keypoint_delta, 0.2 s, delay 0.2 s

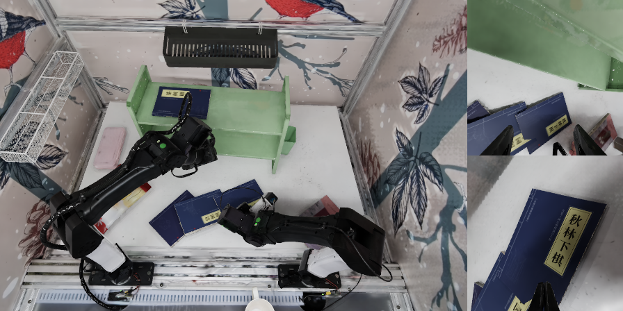R 59 907 364, -3 74 67, 68 51 -53, 0. L -76 731 481, 28 80 53, 91 -40 12, 60. Camera 978, 1 84 55, 100 -2 0

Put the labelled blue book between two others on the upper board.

R510522472525491509531485512 L554578491525532380549497499
